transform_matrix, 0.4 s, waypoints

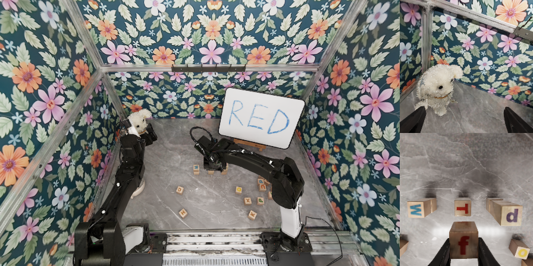R 312 -5 125, 30 1 -96, -1 -100 -1, 29. L 406 330 300, 98 14 -13, 17 -94 28, 93. Camera -122 63 907, 64 0 -77, -1 -100 0
right matrix: 0.955 -0.013 0.296 0.312 -0.016 -1.000 0.008 -0.005 0.295 -0.012 -0.955 0.125; gripper: 0.029
left matrix: 0.085 0.173 0.981 0.406 0.299 -0.944 0.140 0.330 0.950 0.281 -0.132 0.300; gripper: 0.093

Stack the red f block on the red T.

right matrix: 0.947 -0.019 0.320 0.318 -0.017 -1.000 -0.009 -0.002 0.320 0.003 -0.947 0.115; gripper: 0.016
left matrix: 0.084 0.173 0.981 0.406 0.299 -0.944 0.141 0.331 0.951 0.282 -0.131 0.301
